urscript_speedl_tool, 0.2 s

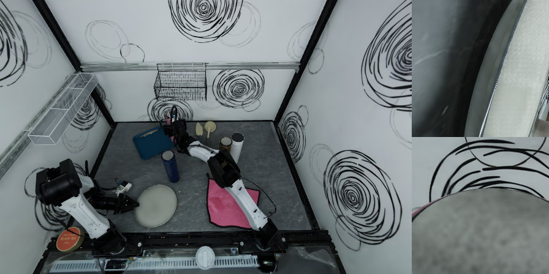R -193 712 719, -41 16 90, 91 0 42, 84. L -336 859 289, 88 48 7, 47 -88 8, 24. Camera 881, 0 76 65, 100 0 0

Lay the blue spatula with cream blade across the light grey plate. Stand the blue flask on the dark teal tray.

speedl(in_tool([-0.010, -0.001, -0.075, 0.00, 0.01, 0.00]), a=5) # right
rq_move(25) # right
speedl(in_tool([-0.002, -0.029, -0.093, -0.02, -0.01, -0.01]), a=5) # left
rq_move(189) # left
